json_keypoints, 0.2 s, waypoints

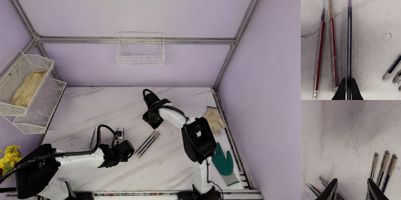R 380 -71 82, 21 21 -95, -60 -74 -30, 46. L 225 88 35, 50 -1 -86, -2 -100 0, 6. Camera -117 -57 906, 63 -2 -78, -1 -100 1
{"right": {"points": [354.5, -96.0, 197.0, 399.9, -46.3, 92.2, 360.0, -95.2, 72.6]}, "left": {"points": [164.7, 89.3, 139.1, 224.9, 75.5, 35.5, 225.4, 101.1, 35.5]}}

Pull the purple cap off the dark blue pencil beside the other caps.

{"right": {"points": [354.5, -95.7, 197.0, 400.0, -46.2, 92.2, 359.9, -95.3, 72.6]}, "left": {"points": [189.1, 73.5, 155.4, 242.5, 44.9, 51.3, 248.7, 64.0, 51.2]}}
